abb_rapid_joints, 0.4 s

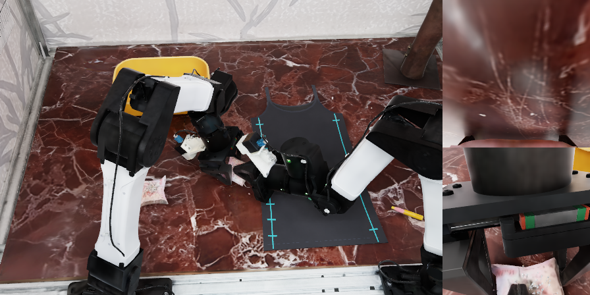R joints 52 113 34 54 -4 -2, 268 56 34, 50 76 -41, 83 -55 0, 1. L joints -29 115 74 -47 22 -97, 288 72 14, -15 -34 -93, 92 -40 0, 64. Camera -315 130 883, 61 -3 -79, -5 -100 0
T_ROB_R: MoveAbsJ [52.1,113.0,34.4,53.6,-4.4,-1.8], vmax, fine, tool0;
T_ROB_R: g_MoveTo 1.1;
T_ROB_L: MoveAbsJ [-28.9,114.6,74.2,-47.0,21.8,-96.7], vmax, fine, tool0;
T_ROB_L: g_MoveTo 63.5;

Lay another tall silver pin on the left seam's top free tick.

T_ROB_R: MoveAbsJ [51.0,100.5,33.7,38.3,-4.6,0.8], vmax, fine, tool0;
T_ROB_R: g_MoveTo 0.0;
T_ROB_L: g_MoveTo 41.9;
